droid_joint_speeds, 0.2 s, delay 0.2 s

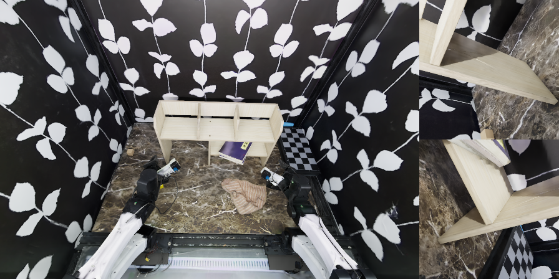R joints 2 45 15 11 -8 -63, 302 -275 158, 93 15 -33, 36 -44 82, 93. L joints -17 40 24 -2 -18 57, 294 273 207, 95 4 -30, -25 -48 -84, 70. Camera -113 52 893, 63 -1 -78, 1 -100 2

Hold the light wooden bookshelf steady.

[-0.05, -0.01, -0.10, 0.13, -0.30, -0.60, 0.00, 0.03, -0.02, -0.10, 0.31, 0.14, 0.57, 0.25]
